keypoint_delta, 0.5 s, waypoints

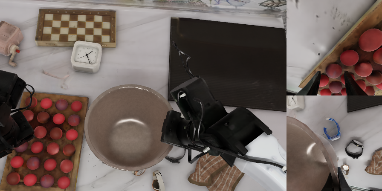R 122 703 241, -27 92 30, 94 32 -15, 8. L -253 820 238, 0 100 0, 79 0 61, 48. Camera 863, 8 90 42, 100 -8 0

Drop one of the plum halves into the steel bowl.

R500500500507503499493497501 L501505503497500494504499499
